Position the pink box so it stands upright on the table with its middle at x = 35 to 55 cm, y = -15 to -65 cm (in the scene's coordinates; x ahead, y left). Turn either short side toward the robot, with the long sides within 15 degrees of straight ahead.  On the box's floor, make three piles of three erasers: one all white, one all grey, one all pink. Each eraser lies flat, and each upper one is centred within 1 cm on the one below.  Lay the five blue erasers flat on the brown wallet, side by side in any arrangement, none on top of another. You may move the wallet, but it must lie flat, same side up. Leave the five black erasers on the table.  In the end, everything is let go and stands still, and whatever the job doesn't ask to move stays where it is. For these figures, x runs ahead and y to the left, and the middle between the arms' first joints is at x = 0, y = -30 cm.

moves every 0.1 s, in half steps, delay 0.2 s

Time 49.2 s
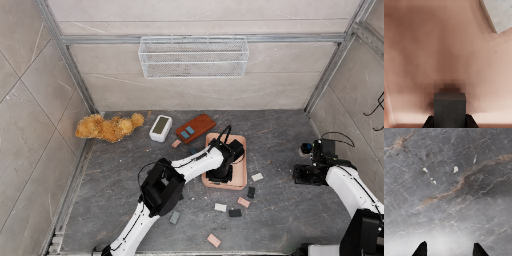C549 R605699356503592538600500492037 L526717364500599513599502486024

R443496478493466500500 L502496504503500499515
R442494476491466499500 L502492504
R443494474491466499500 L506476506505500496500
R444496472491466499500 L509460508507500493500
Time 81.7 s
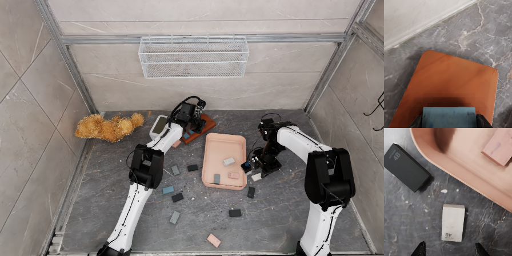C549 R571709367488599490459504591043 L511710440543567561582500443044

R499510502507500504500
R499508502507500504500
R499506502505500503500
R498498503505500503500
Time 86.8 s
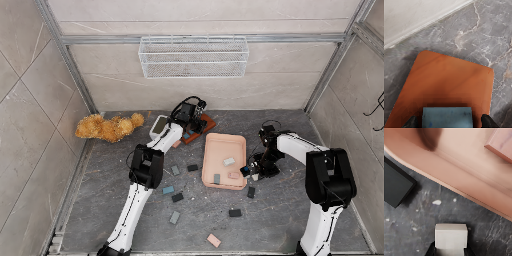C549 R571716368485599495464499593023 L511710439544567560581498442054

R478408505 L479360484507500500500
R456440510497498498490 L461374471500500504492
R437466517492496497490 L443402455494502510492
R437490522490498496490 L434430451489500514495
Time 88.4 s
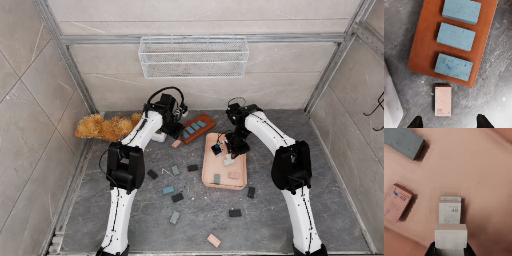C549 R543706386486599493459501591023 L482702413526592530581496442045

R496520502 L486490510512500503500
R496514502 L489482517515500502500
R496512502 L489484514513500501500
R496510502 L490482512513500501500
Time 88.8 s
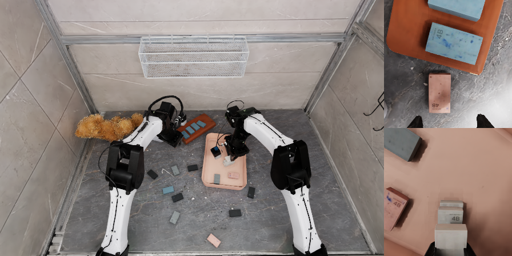C549 R543710386486599493459501591023 L480710410523594525581496441045

R497510501 L490482512513500501500
R498512499 L490480512512500500500
R498514499 L490478512512500500500
R499514497 L491476514511500502500
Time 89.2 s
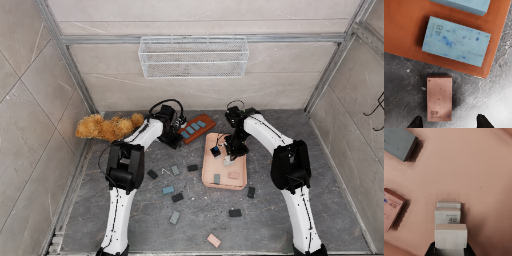C549 R543710387486599494459500591023 L480714410523594526581496441045

R498510499 L491476511511498502500
R499510497 L492474509509498501500
R498506499 L490474508508500503500
R498508499 L490470508508500503500
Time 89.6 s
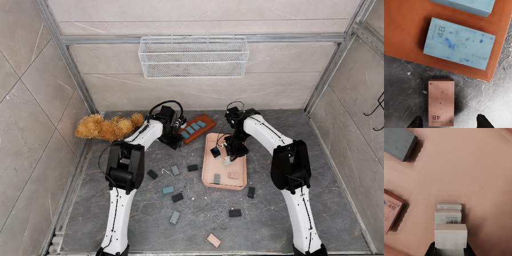C549 R543711386486599494459500591023 L480715410524593527581497441045

R498506499 L490470508508500503500
R498506499 L490470508508498503500
R498504499 L491470506509498501500
L493472507507500500500
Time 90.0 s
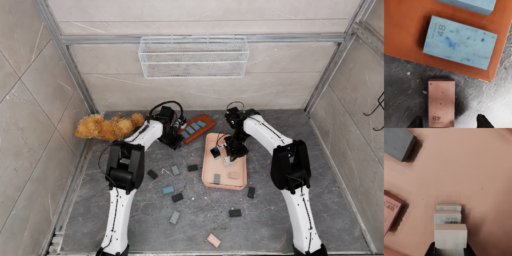C549 R543711387486599494459500591023 L480715410523593527581497441045

L497482505
L498494503
hold
hold
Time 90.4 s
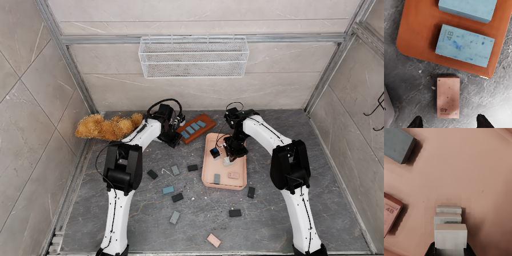C549 R542712386486599493459500591023 L479711411523592531581499441045

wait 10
L502512504
L504522509
L504528512
L504534512497502501500
L503536507
L503540502
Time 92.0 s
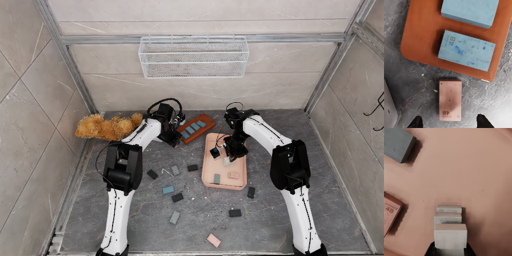C549 R542712386486599494459500591023 L479711412523592532581500441045

L504540500
L505540503
L507542504
L505536503
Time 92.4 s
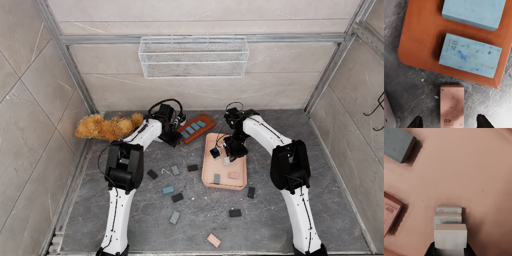C549 R542712386486599494459500591023 L479713413523592532580500440045

L504530500
L504524500
L504522500
L506524499
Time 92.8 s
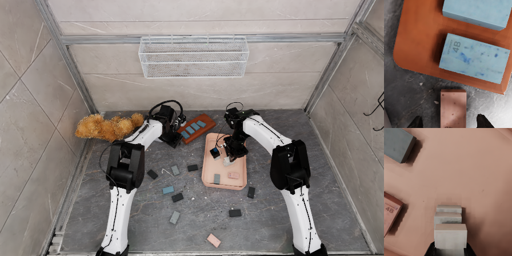C549 R542712386486599494459500591023 L479715414523592531580500440045

L504526498
L505524496
L502516497
L504506498
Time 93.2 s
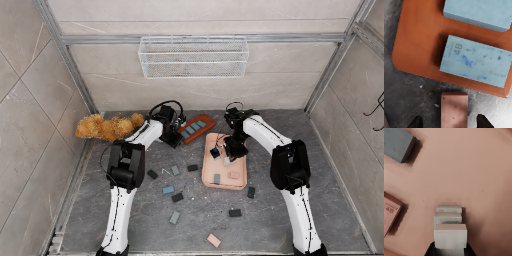C549 R542712386486599494459500591023 L480717414523592531580500440045

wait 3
R499502494497500501490
R498504492494500501490
R498504492496500502521
R497504493496500502521
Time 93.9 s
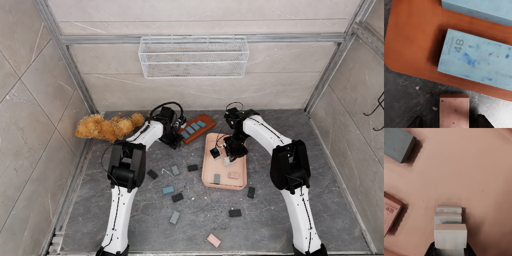C549 R542712386486599493459500591023 L479718414523593530580499440045

R497500493496500502515
R495496497
R496480500502500504500 L500498500501500498466
R493464503506500506500 L500498500503500499466
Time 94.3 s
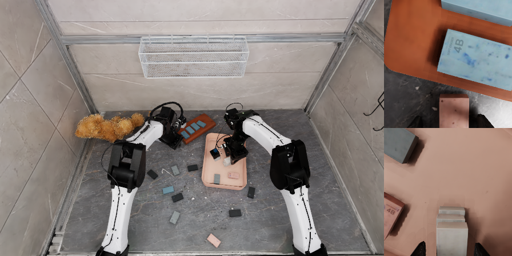C549 R543713386487599492459502591043 L480718414523593530580499440045

R495436504507500507500 L498498499500500500482
R495408504510500506500 L498500496500500500489
R490404486510508506500 L498482499503500499489
R486414465510514504500 L501464503508500498489
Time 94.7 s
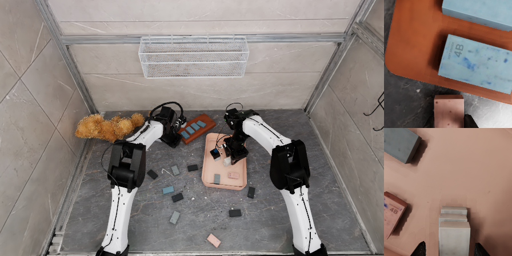C549 R543711386487599492459502591043 L480718415523592531580500440023

R480430433506524501500 L499440502508500498490
R473442419507530500500 L497418501511500497490
R472452428510532499500 L497402501511500497490
R472458440514536500500 L504394498511502497490
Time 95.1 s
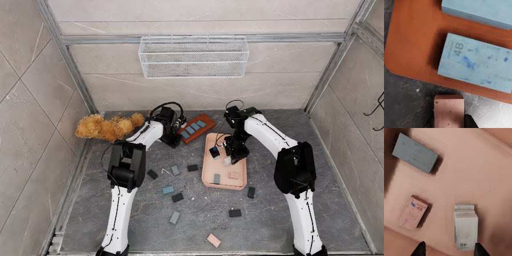C549 R541704378487599492465503594043 L480718414524592531580500440023

R473464445517538499500 L508398495508504498490
R474470439515542498500 L510404492506506499490
R479470466516532501500 L505426492
R479472466515532502500 L522438476502514501490
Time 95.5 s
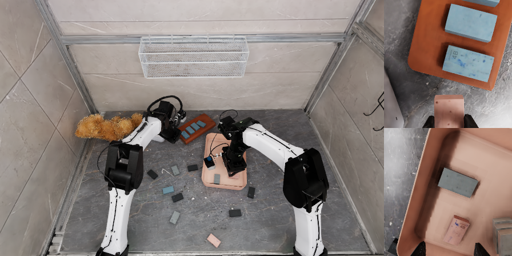C549 R537702364490599493479505598043 L480708415524591534580501440023

R478476460515536502500 L541444462502522501490
R477478438512540500500 L558442453502528501490
R478472460515530502500 L546440465504524498490
R475472461514530504500 L547442463504526498490
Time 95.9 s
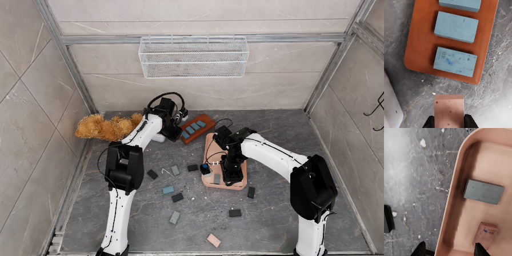C549 R534702351494600495496505600043 L484704412526592531576500435023

R475476456514534504500 L551444461506528499490
R477482438512540500500 L559444455506534499490
R477478457512530503500 L547446463506526499490
R476482459511532505500 L552448459504528498490
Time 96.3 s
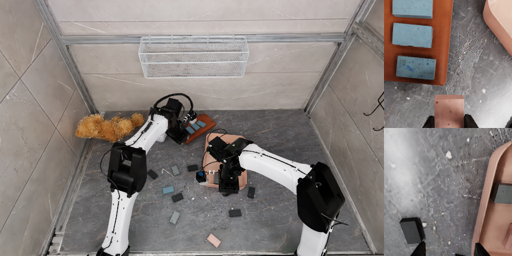C549 R531702343496600497507504600043 L491702407529592527568499427023

R477490455511536505500 L552450459506530499490
R477498438510540504500 L560450453506534499490
R477492455511530505500 L545452462507528497490
R473494460510532506500 L550454458505528496490
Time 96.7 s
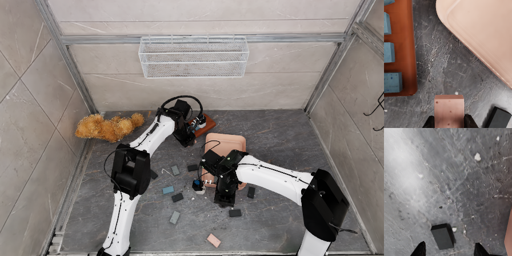C549 R528704330499600497523503597043 L500700400533592521556499417023

R473500457512536507500 L551456456505530496490
R472508442510538506500 L559458452504534498490
R474502455509530508500 L547456463504528498490
R471500460511532509500 L555460457504530498490
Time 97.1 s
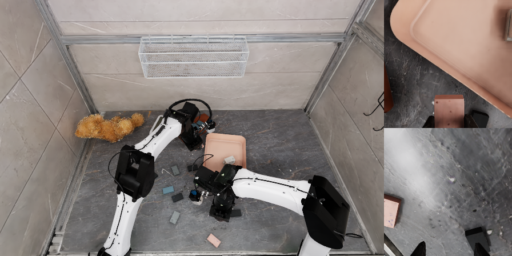C549 R526708319502600497535502594043 L509699394535592516544499410023

R467502458510536511500 L558474449501534498490
R468504454509536508500 L557486446497534501490
R468504456506530509500 L566494440497538501490
R471504470508528510500 L571506440496540502490
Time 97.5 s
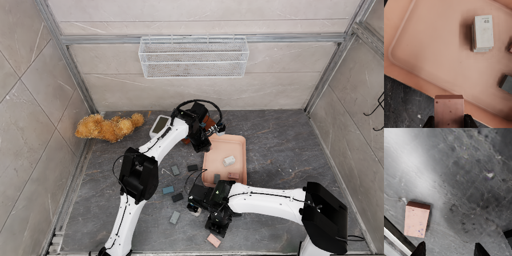C549 R523710311504600497546501589043 L517695389539591513531501405023

R478508479506524509500 L561522441492538505490
R483504489505516508500 L558538442491538506490
R484498499505510508500 L555548442491536506490
R487496506505506508500 L555554442494536506490
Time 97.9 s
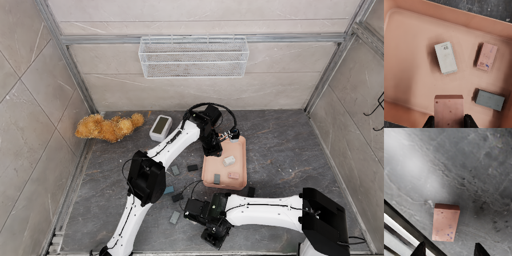C549 R521713304503600498556500583043 L530694381541591506511502401023

R489496507505504508500 L540540454495528504490
R489496507505502508500 L535542463496524502490
R490496505505502508500 L529542473497520501490
R491496506503500507500 L527544477497518501490
